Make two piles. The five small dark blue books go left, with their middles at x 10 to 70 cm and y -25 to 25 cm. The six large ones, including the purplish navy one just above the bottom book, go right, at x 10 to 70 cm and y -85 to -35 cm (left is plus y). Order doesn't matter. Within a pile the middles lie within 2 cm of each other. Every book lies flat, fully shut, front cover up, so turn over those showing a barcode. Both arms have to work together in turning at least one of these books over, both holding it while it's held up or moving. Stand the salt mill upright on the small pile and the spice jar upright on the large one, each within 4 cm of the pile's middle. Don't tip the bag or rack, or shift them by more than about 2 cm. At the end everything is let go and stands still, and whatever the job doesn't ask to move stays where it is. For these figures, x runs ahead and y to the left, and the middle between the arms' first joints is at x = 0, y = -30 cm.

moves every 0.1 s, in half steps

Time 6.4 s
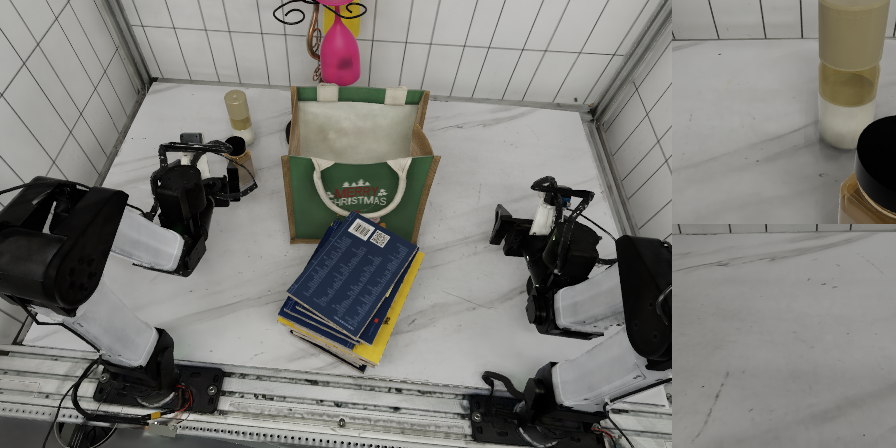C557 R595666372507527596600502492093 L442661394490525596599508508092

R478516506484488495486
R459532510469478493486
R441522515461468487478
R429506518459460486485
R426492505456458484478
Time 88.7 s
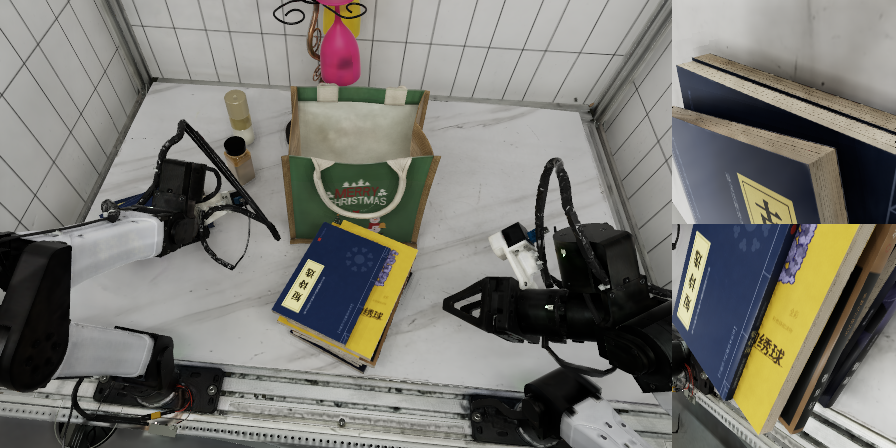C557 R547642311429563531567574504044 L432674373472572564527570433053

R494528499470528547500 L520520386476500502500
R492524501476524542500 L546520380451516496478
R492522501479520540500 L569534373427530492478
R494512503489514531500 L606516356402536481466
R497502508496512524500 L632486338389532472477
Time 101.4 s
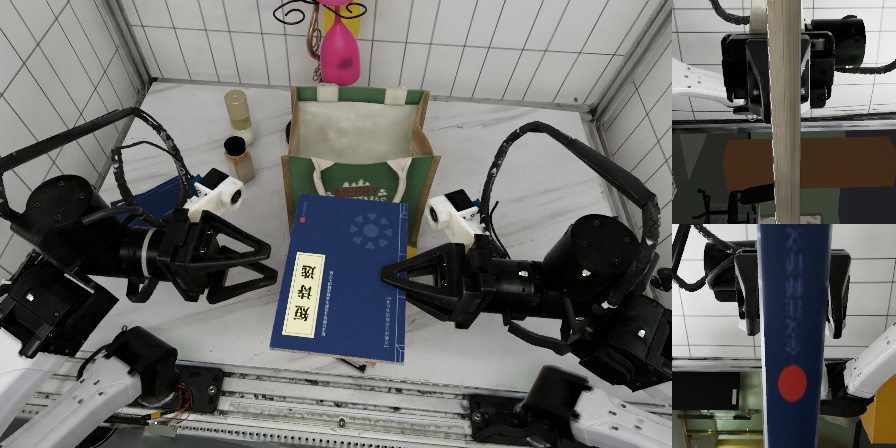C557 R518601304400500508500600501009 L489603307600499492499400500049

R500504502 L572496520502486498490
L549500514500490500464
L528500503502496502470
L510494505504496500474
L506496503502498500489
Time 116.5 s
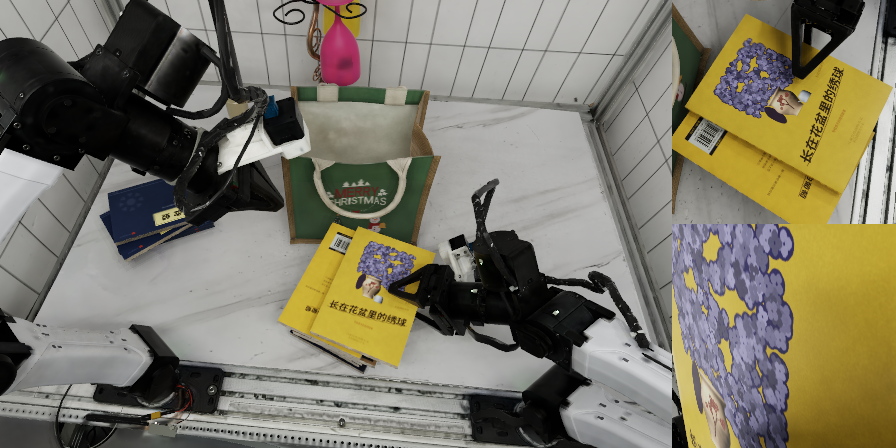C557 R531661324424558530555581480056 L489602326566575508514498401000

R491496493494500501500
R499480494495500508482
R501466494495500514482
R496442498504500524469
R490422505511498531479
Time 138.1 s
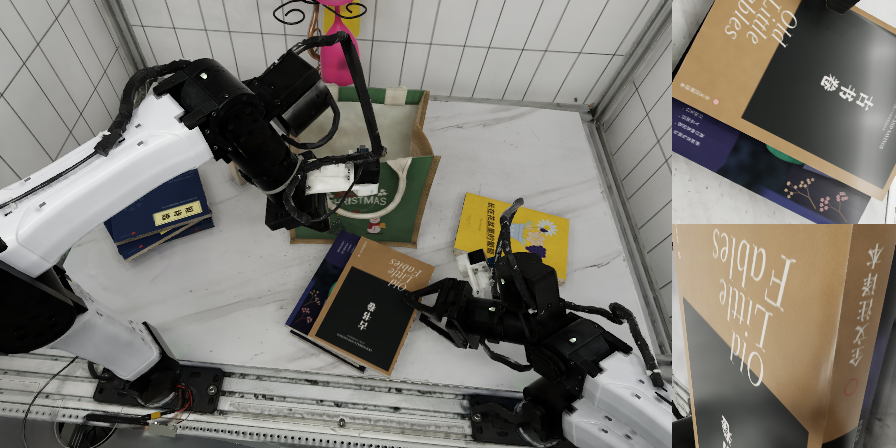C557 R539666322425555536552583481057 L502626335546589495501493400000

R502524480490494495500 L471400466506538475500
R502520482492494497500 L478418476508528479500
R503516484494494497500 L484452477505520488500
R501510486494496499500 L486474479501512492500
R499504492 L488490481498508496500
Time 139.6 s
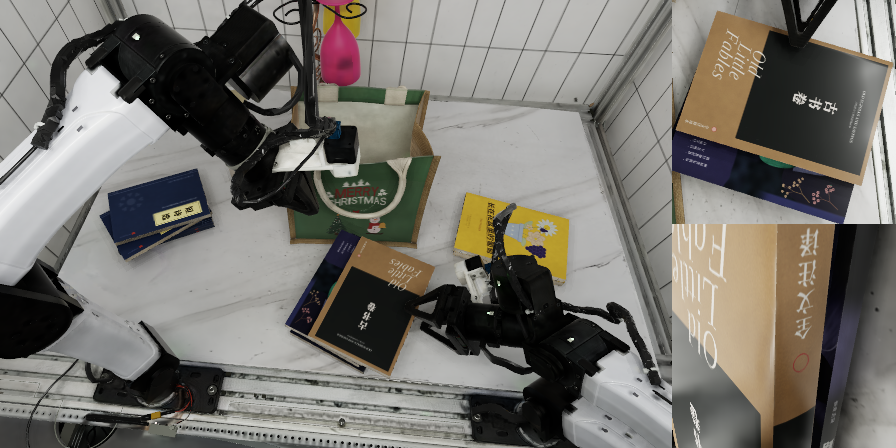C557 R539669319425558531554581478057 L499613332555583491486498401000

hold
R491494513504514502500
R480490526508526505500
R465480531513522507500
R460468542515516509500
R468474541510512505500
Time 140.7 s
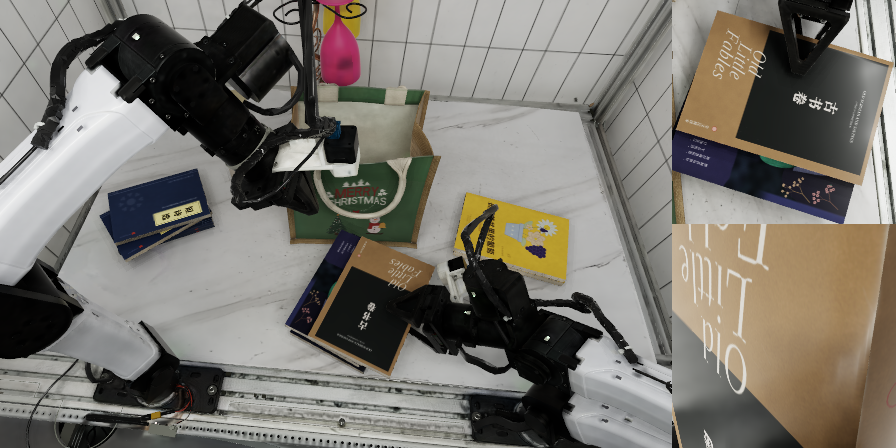C557 R531670320426559533553581475050 L499613332555583491486498401000

R501438514510504519469
R495424514514504525478
R485416517516502527470
R485426517514504525478
R491414513509502515483
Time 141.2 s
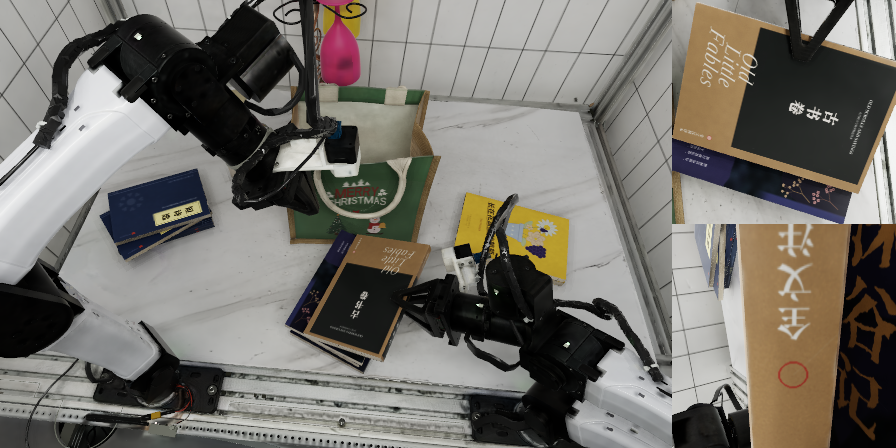C557 R529657321418543537539590482015 L499613332555583491486498401000

R499410506505500506487
R491372489516494519487
R482340476531486533487
R503302492552502548490
R525262514567520556490
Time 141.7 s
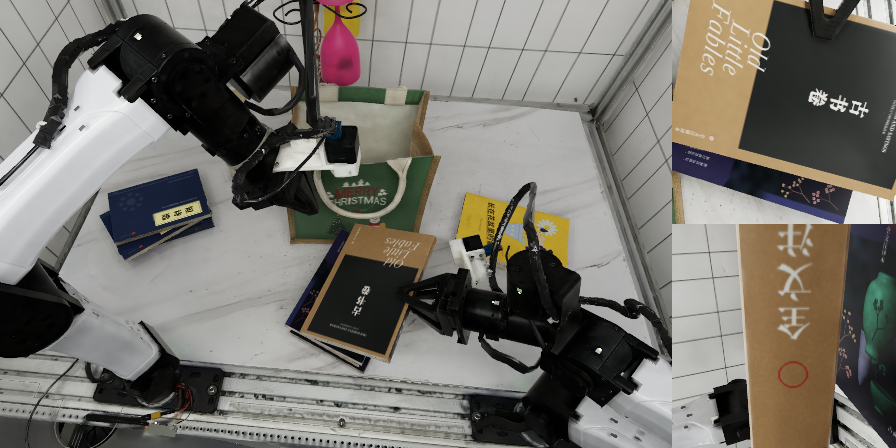C557 R529644318415537536535593487015 L499613332555583491486498401000

R564250544566548562490
R592250562560568565490
R622292580540586565490
R644326590524598564490
R659364594510604565490
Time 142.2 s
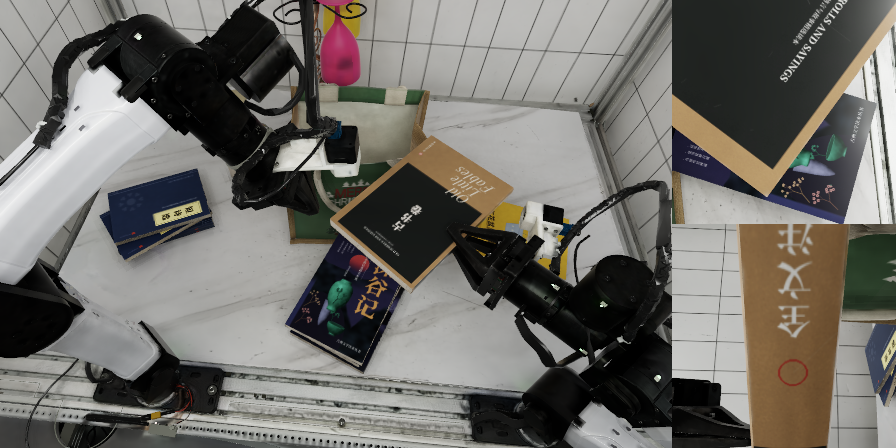C557 R546616330434504575505600500015 L499613332555583491486498401000

R665386590506604564490
R670406577505604562490
R671418567507602560490
R660468560500598542490
R650514557490592527490
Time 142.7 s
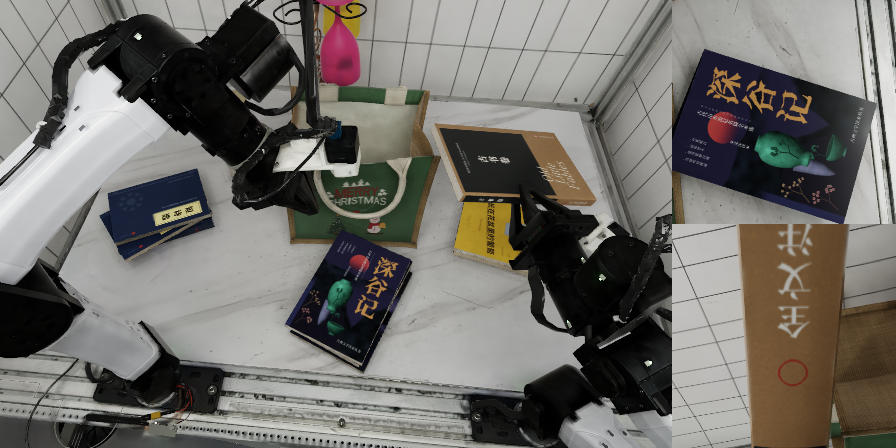C557 R573618346490509599481598489015 L499613332555583491486498401000

R620558546478574506490
R598596536465558493490
R572608520462542483490
R559604509462534479490
R542586500466522483490
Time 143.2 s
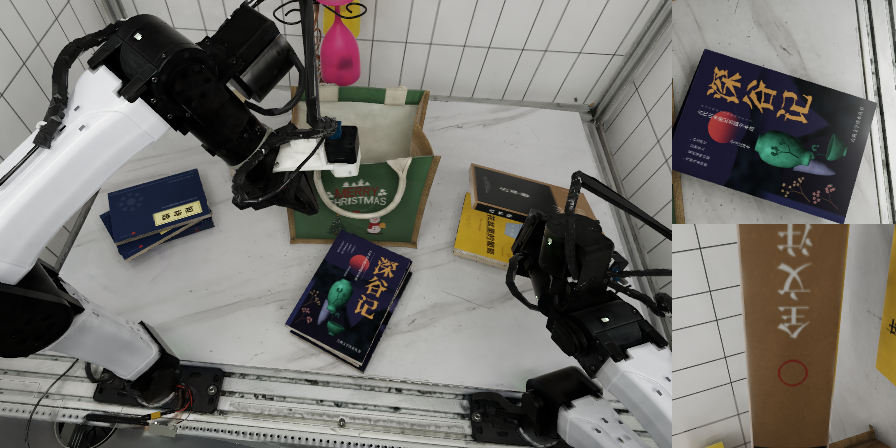C557 R587645352520541589484591462015 L499613332555583491486498401000

R532572497471516485490
R524532500487512491490
R518500502499510494490
R519474506512510497490
R517462511516510499490
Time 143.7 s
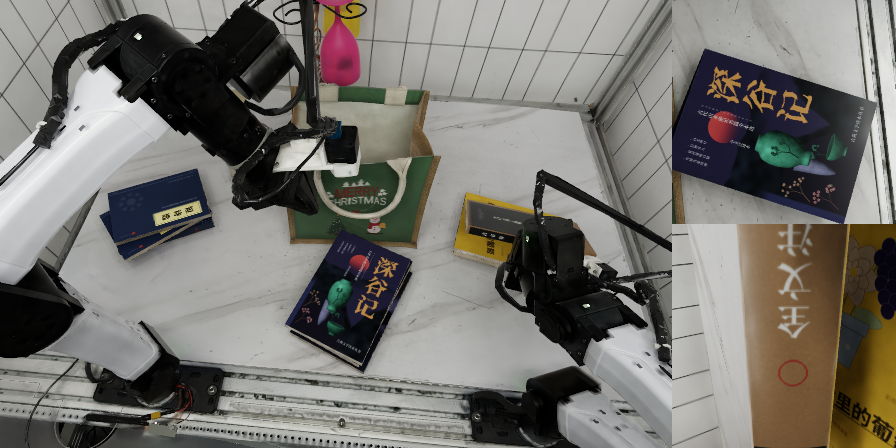C557 R588657350523555580487584447015 L499613332555583491486498401000

R517462513516510499490
R517462513516510499490
R515464513516510499490
R511466511514508499490
R507470511512504499490
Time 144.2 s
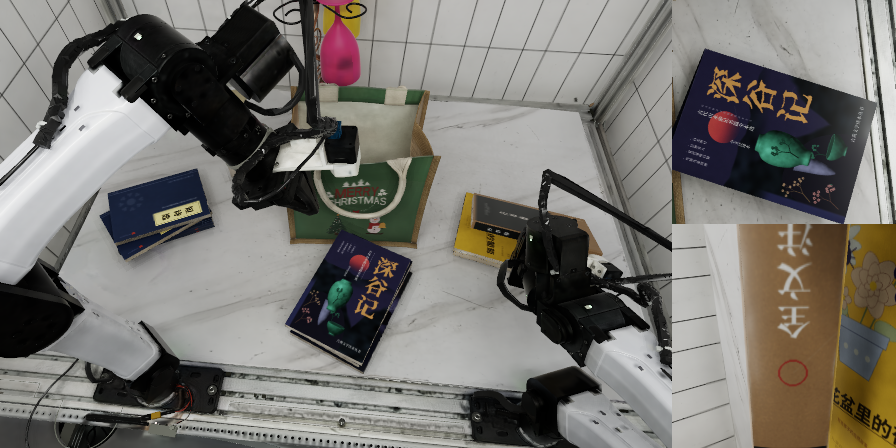C557 R590655350527551582486586451015 L499613332555583491486498401000

R503478508508502499490
R501484506
R498488504
R496492504
R496494502
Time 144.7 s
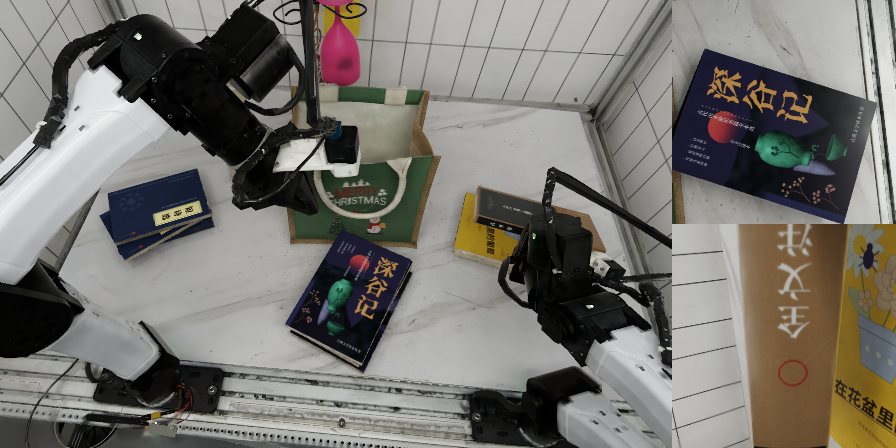C557 R591652351528548583485588454015 L499613332555583491486498401000

hold
hold
hold
R500504498
R500504498
hold
R500504498
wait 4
R486520503502500504490 L503542516501486510500
R473538508507498507490 L507582534502470520500
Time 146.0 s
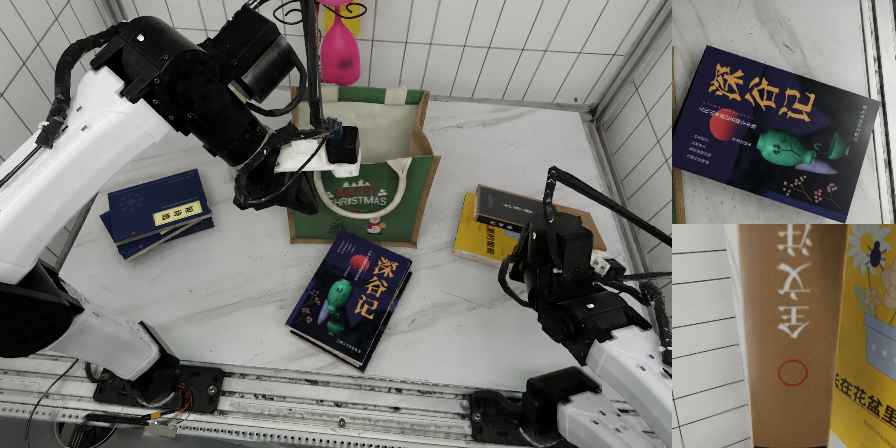C557 R590652352527547584486588455015 L499616333553585492489497401000

R474560504503498506514 L502628542498456526500
R483578493492498505506 L496644545500448528500
R497564492482500506519 L486646543506444524500
R501552494475498508511 L480644542512442519500
R502558500465496511524 L473636535515444515500
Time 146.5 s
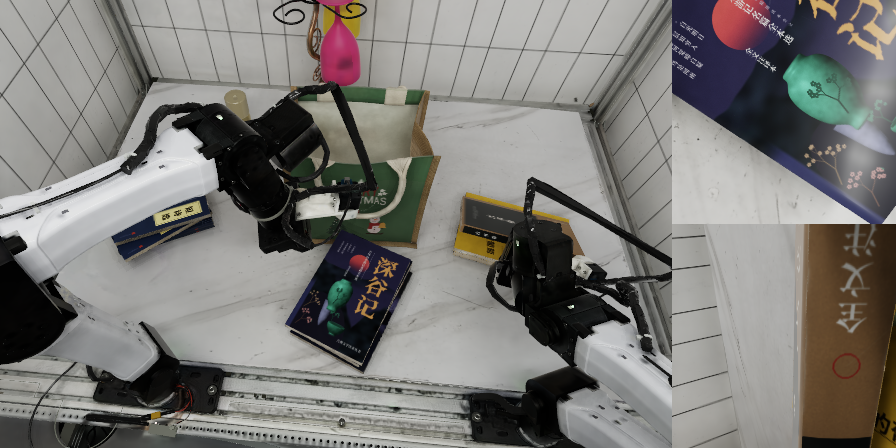C557 R588659353525550583485586452037 L493649337531595499520492402000

R501558508461496515517 L471628531517446513500
R499568512457494516519 L476608522519454508500
R499578512455492514510 L479592514516462505500
R500574504461494512505 L493568507512478501500
R500566498467496509500 L502554502508488499500
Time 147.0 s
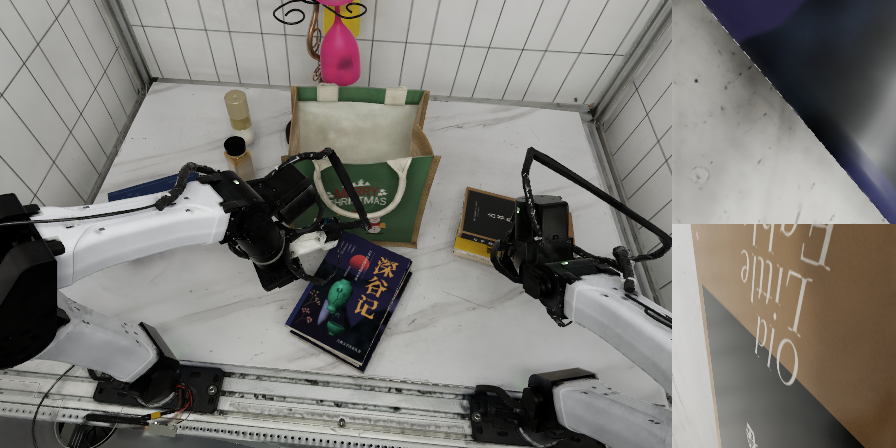C557 R590668359523567570479574436060 L485672337520598508543498410000

R494560458470500505500 L516534499506496495500
R491564420468502501500 L517528490502498498500
R482550393470500499500 L522512494502498498500
R479540377470496497500 L524496498504498496500
R461540395468474499500 L516494501
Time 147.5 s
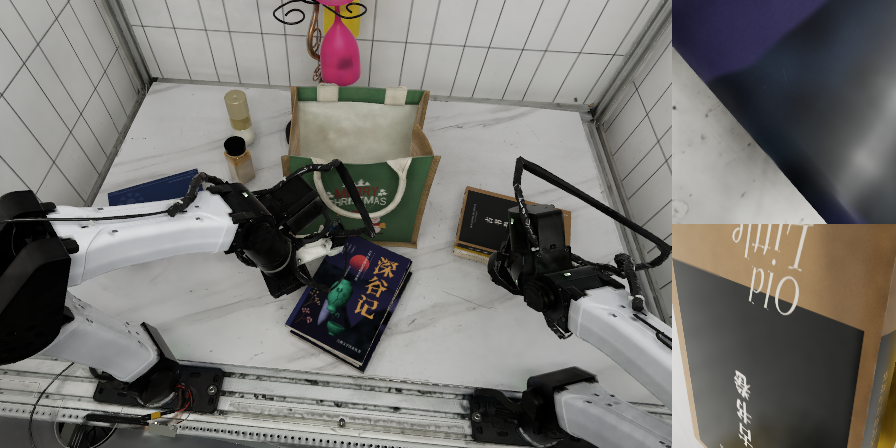C557 R586666352519569570481573434060 L488675336521597509544498410000

R448556412462454499500 L512492503
R436578411452436498500 L510492505
R421586405450422498500 L510492503
R414580395454414500500 L510492503
R410570390458410502500 L508494503
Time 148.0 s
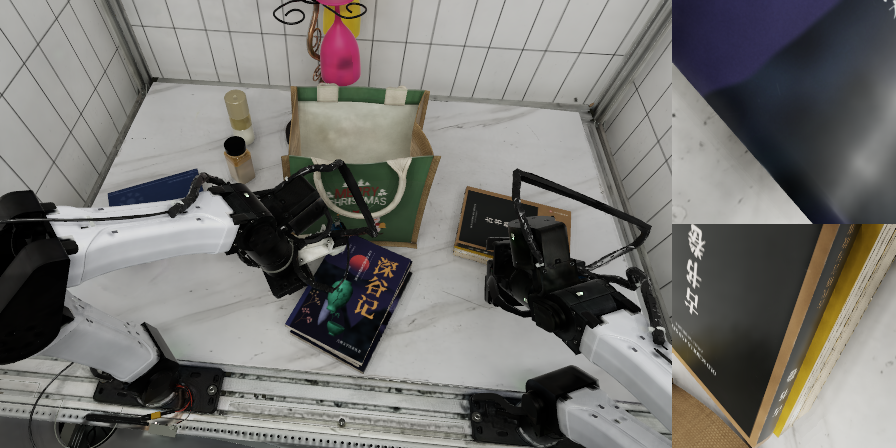C557 R573666344494574567508568427060 L489674336522597509544499410000

R412564385462408503500 L504496504
R413560383466406503500 L502496502
R419556377470406505500
R420550373472406506500
R426544370477410508500 L500498502
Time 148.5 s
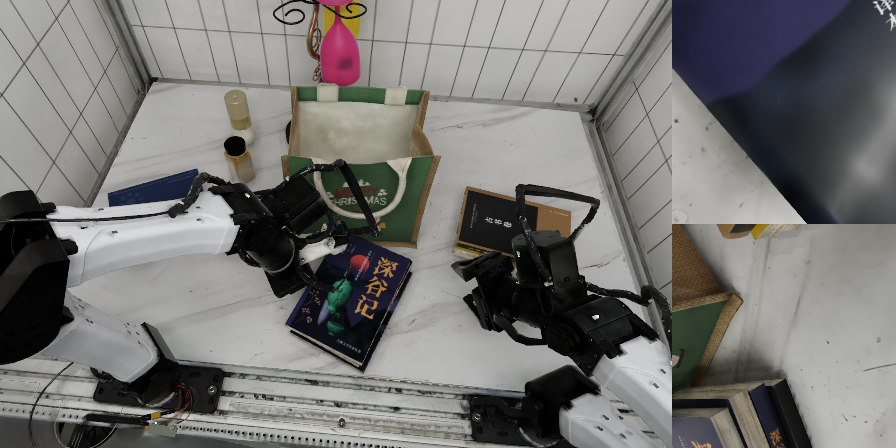C557 R559665334463573557540568438060 L490674336522597510544499410000

R430540368479412510500 L500498502500498498500
R442538371481420510500 L518498496
R451536378481426510500 L535498491502496496500
R461530401487440509500 L549498486
R467524423491452509500 L553502483
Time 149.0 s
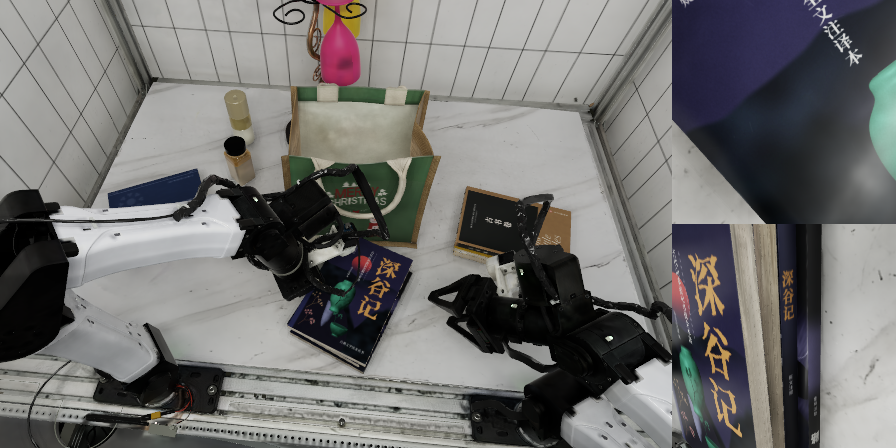C557 R548662320438568539558574465060 L494673335523596512544500410000

R459550464493474507500 L551506481498498498500
R447580497492492505500 L550508477
R450594500486498499500 L528504479494502501500
R464584499482502496500 L508500481492502505500
R473538510492504501500 L485474487490504505500
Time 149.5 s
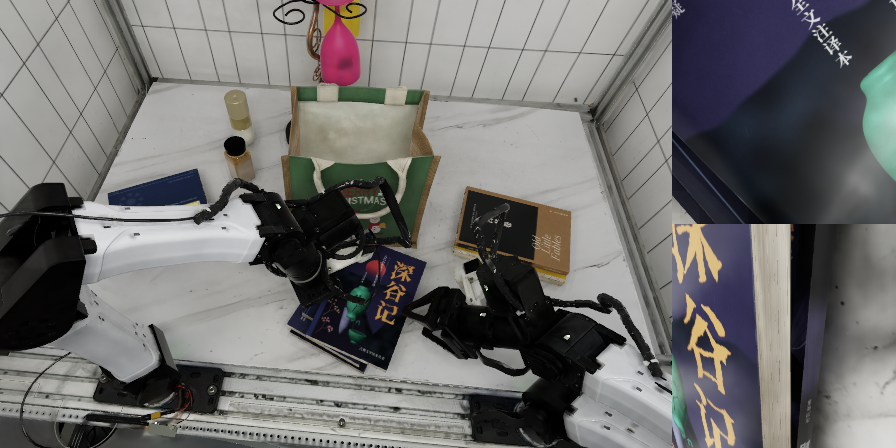C557 R539671318433567531561574473060 L501672332523597512544501410000

R477514516500502502500 L467450487486508505500
R488514505 L469422485484524499500
R495520494494500499500 L478400482481540492500
R501522486490498499500 L486376477482556483500
R502526480486498497500 L485364471482566480500
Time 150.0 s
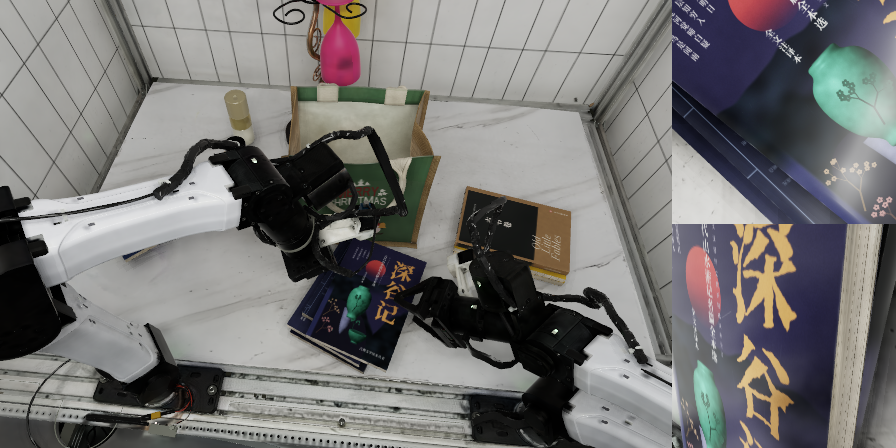C557 R535669323431563537558578477060 L501653333532595503529494404000

R504530478484498495500 L481358468488566475500
R506532475484498495500 L477356466491564471500
R506530477486498495500 L475370464498558472500
R506526479488498497500 L475382468500550472500
R506524481488498495500 L480408474504540478500
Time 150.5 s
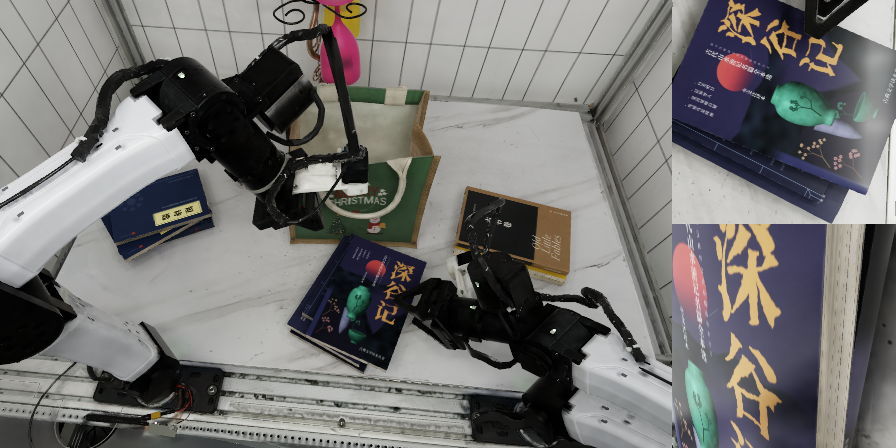C557 R536670322432564535559577474060 L500624334550587495498496400000

R507522483490498497500 L484426481508530481500
R503514488494498499500 L490460481503520490500
R501506494 L492482483499514494500
L493496485496508498500
R498494502 L495500488494506499500
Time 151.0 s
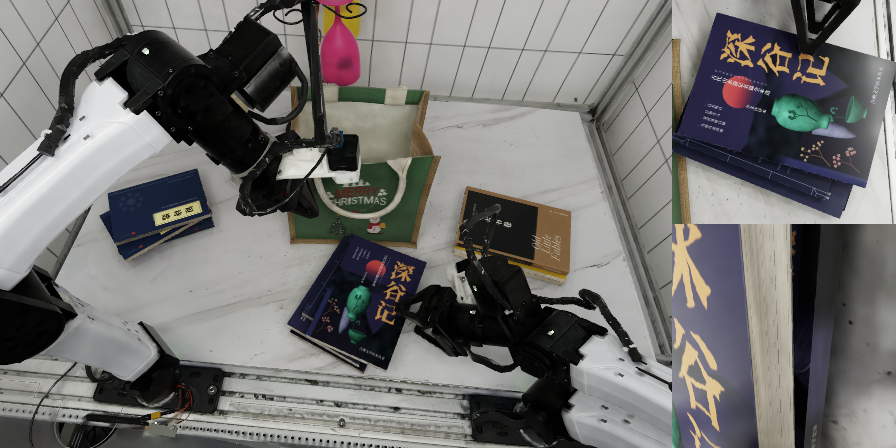C557 R536673320433567532560575471060 L499617333554584494489500401000

R498494502 L495498490496504496500
R500496502 L497498490496504496500
R500496502 L497498492496504496500
L497500494
L498502496
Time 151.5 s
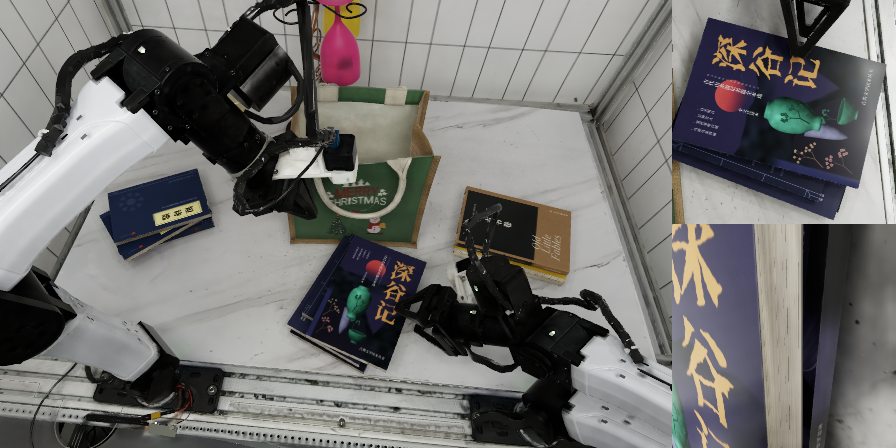C557 R536673320432566532560575472060 L498616332555583492487499401000

hold
hold
hold
hold
R482486524508496503500
R464474547515492507500
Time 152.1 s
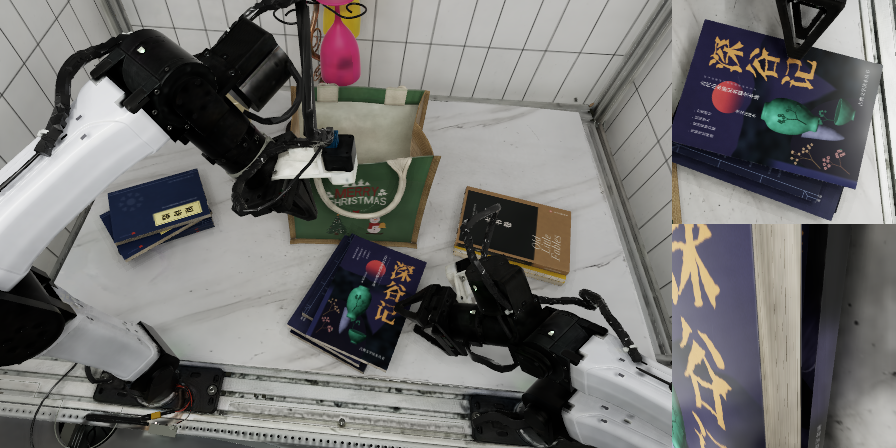C557 R536674321432567531561574472060 L498616332555583491486498401000

R452476550512494505500
R446470549511500507500
R453468536513500509500
R462472527511502507500
R476474518507502505500
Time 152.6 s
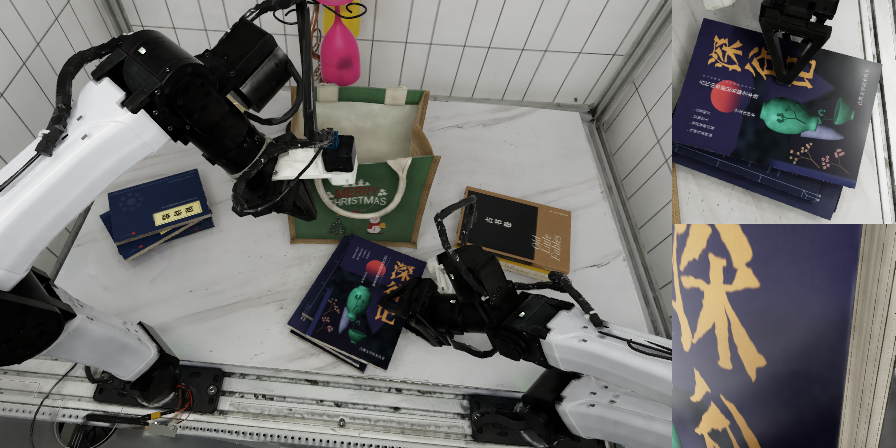C557 R530675324432568528563573473060 L498616332555583491486498401000

R481474510502500504500
R491466507503502512483
R502464502502502518483
R499444508509504529467
R493430513515502537476
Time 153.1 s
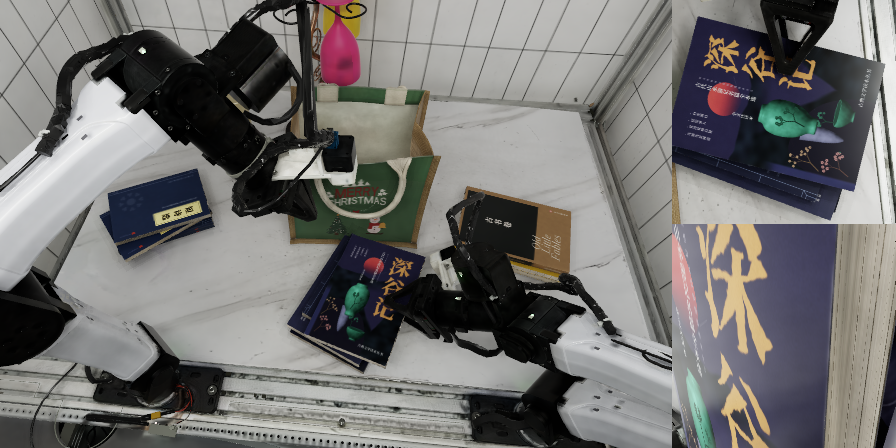C557 R530669324427561531556579476028 L498616332555583491486498401000

R485432511515502535468
R487448509509502529477
R492438505501502516484
R500430500494502505489
R489406469497490512489
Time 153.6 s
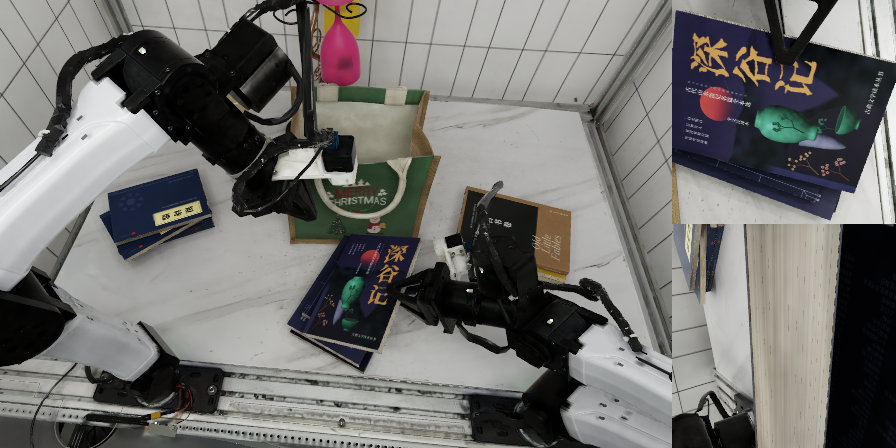C557 R528658326419548534544588480013 L498616332555583491486498401000

R481390441504480522489
R492346455529490536490
R504308480550502542490
R540266525565534550490
R569244554571556556490
